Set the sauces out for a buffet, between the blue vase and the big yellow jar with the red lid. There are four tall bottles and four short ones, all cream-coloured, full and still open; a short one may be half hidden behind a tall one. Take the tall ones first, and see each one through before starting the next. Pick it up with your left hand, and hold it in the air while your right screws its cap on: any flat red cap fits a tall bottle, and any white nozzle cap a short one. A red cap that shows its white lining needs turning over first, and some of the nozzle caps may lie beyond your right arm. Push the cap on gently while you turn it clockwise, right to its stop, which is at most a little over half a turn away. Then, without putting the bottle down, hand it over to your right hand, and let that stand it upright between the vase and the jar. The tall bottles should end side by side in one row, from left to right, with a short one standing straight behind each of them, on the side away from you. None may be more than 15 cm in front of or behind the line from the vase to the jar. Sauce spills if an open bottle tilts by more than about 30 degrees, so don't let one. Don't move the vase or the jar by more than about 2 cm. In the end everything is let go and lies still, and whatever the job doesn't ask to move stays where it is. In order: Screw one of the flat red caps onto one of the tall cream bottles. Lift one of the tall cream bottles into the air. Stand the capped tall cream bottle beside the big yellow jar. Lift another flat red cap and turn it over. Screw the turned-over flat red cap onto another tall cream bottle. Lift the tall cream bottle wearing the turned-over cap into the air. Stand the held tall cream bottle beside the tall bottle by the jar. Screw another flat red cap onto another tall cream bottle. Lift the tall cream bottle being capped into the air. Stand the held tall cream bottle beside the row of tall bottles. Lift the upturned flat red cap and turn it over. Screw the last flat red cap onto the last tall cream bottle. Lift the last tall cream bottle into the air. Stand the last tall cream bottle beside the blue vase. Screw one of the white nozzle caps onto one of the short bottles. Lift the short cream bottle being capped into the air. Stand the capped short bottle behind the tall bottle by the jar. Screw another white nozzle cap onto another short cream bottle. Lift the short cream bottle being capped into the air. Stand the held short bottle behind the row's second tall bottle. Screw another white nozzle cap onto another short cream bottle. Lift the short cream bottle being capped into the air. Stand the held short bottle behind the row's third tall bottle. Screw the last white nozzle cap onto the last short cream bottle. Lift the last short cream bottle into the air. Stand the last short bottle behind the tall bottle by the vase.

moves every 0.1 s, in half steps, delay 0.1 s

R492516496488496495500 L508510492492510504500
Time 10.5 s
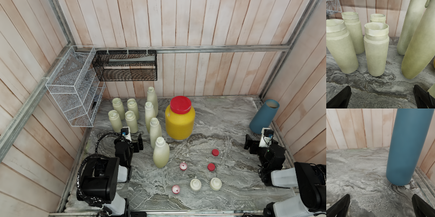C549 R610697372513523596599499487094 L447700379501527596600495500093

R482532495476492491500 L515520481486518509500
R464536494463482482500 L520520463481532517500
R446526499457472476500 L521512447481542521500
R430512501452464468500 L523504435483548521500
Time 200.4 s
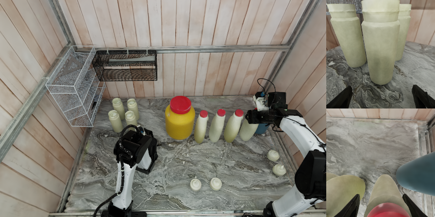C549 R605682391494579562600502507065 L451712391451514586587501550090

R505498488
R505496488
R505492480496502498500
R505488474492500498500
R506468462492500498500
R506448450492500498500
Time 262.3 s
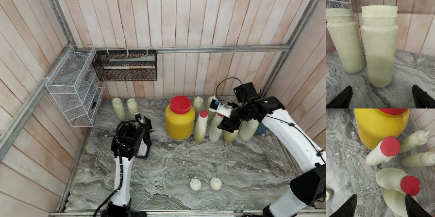C549 R556666366468587537537475590073 L449711414464511593593501536089

R499602362482450453500
R499610362480446453500
R496616366480440453500
R494620366480434457500
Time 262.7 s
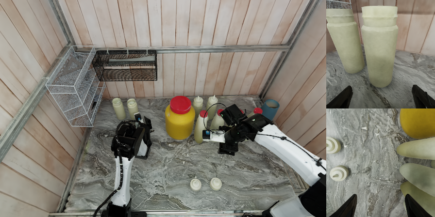C549 R553683347480596520510482598073 L449711414464511593593501536089

R496612378482438463500
R499600394487442471500
R500578426491456482500
R503566448495468488500
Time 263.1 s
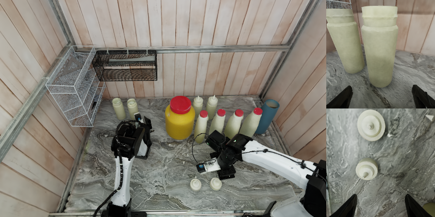C549 R551704325496600502474497597073 L449711414464511593593501536089

R507546470498480492500
R509534478498486492500
R509518488498490494500
R510510490498492494500
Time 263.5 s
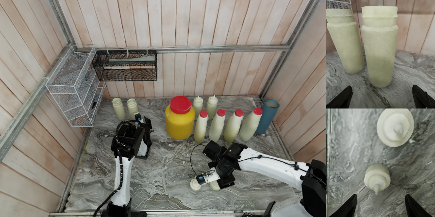C549 R551710322497600502468497595073 L449711414464511593593501536089

R512506489496494492500
R513506487496494492500
R513506487496494492500
R513504487496494492500
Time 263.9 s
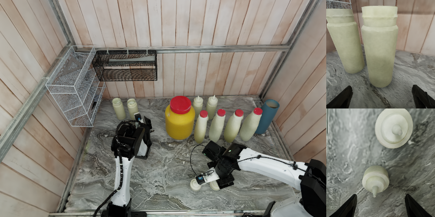C549 R551710322497600502467497595073 L449711414464511593593501536089

R513504487496494492500
R511504487496496494500
R510504490496498494500
R508502492
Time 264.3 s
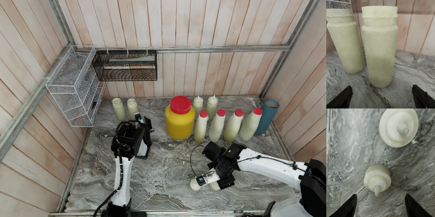C549 R552710321499600501465498594073 L449711414464511593593501536089

R504500496
hold
hold
hold
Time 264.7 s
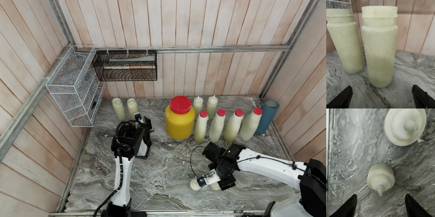C549 R553710320500600500465500594073 L449711414464511593593501536089

hold
R496504504502500502500 L498500506502498500500
R492510504502500504500 L493500512502496502500
R490522506504500504500 L485502531504492502500
R488534507504500506500 L478506545502490504500
R490542506504500506500 L471510553502492506500
